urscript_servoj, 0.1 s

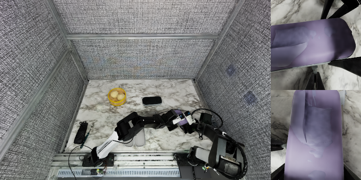R joints -23 70 20 -15 -26 -43, 237 -327 28, 51 25 -82, 43 -90 -1, 83. L joints -64 137 95 -2 7 7, 244 -249 26, 19 -69 -70, -96 -27 0, 4. Camera -125 60 905, 63 0 -77, 0 -100 -1
servoj([-0.4075, 1.2293, 0.3520, -0.2672, -0.4505, -0.7428]) # right
rq_move(27) # right
servoj([-1.1187, 2.3894, 1.6512, -0.0355, 0.1270, 0.1249]) # left
rq_move(245) # left

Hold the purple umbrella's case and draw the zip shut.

servoj([-0.4067, 1.2268, 0.3496, -0.2644, -0.4496, -0.7388]) # right
rq_move(53) # right
servoj([-1.1173, 2.3907, 1.6504, -0.0433, 0.1258, 0.1286]) # left
rq_move(255) # left
